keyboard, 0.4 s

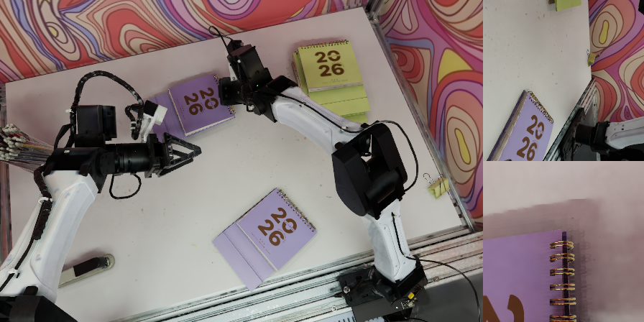R -45 738 422, -49 74 46, 87 38 31, 14. L -107 614 198, 89 41 18, 41 -91 0, 60. Camera 790, 0 96 29, 100 0 0

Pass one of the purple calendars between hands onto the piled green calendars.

R> d30 r29 q7 x14
